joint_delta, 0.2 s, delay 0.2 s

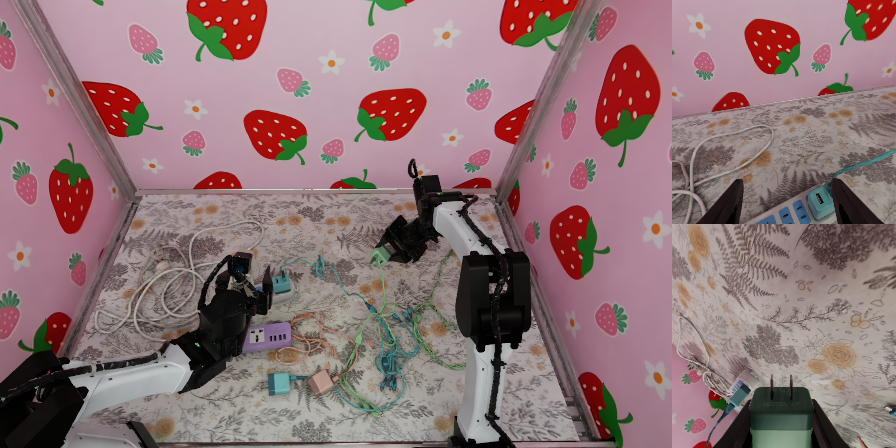R joints 5 120 100 -56 -30 46, 445 -179 107, 16 53 -83, -57 -64 -51, 39. L joints -44 79 29 36 -38 -2, 341 123 182, 98 -8 -18, -10 -99 -11, 65. Camera -126 -54 887, 65 0 -76, -1 -100 0

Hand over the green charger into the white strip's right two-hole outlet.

R515471445640273637461 L576512492651719668501
